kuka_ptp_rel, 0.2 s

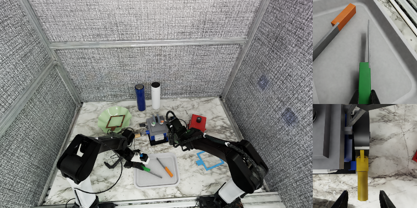R joints 35 91 56 -24 14 21, 337 -118 100, 55 9 -83, 17 -98 1, 39. L joints -27 105 53 -40 46 88, 194 72 35, -36 -63 -69, -90 43 7, 14. Camera -124 6 885, 68 -3 -73, -5 -100 -1

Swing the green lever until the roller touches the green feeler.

R: GRIP(40.0)
L: PTP_REL {A1 1.65, A2 -3.37, A3 1.00, A4 -0.64, A5 -0.36, A6 -1.11}
L: GRIP(0.0)
